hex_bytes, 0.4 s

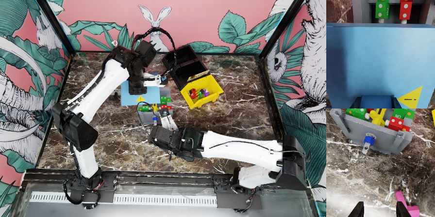R 23 718 267, -17 81 56, 93 -5 36, 35. L -98 659 444, 1 97 24, 7 23 -97, 34. Camera 875, 0 88 47, 100 0 0

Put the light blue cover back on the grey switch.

8008008008008008009E6A147A693589681F889FFF
